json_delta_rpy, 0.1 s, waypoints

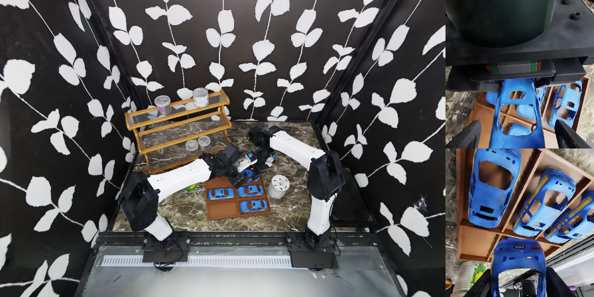R 269 -62 122, -22 29 -93, -86 -50 5, 50. L 243 -15 161, 27 -54 -80, -89 -45 0, 74. Camera -158 75 873, 61 0 -79, 1 -100 1

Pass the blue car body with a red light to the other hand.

{"right": {"position": {"x": -0.8, "y": -0.5, "z": 0.4}, "rotation": {"roll": 0.1, "pitch": -0.5, "yaw": 0.3}, "grip": 0.10}, "left": {"position": {"x": -0.5, "y": 1.0, "z": 0.7}, "rotation": {"roll": -0.4, "pitch": -0.4, "yaw": -0.3}, "grip": 0.34}}
